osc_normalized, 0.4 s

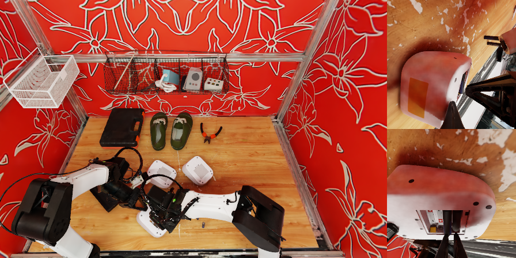R 141 87 52, 0 41 -91, -56 -75 -34, 5. L 192 146 67, -27 -66 -70, -25 -66 71, 0. Camera -110 -45 873, 67 0 -75, 0 -100 0

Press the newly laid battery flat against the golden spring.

[0.006, 0.009, -0.026, -0.019, 0.005, 0.002, 0.91, 0.000, 0.000, 0.000, 0.000, 0.000, 0.000, 1.00]
